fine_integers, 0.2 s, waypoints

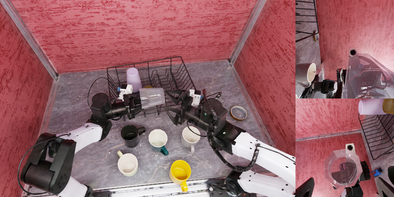R 289 -59 280, 70 71 -13, -17 -1 -99, 94. L 316 22 243, 18 -98 0, 2 1 100, 8. Camera -82 43 854, 56 -4 -83, -9 -100 -2
28887,-5858,28017,-15583,7411,-4948,9402,31576,2155,24271,15598,1523,1240,829

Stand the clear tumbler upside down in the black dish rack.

31191,-3217,28514,-15312,7318,-5132,9420,31576,2155,24270,15599,1516,1247,0
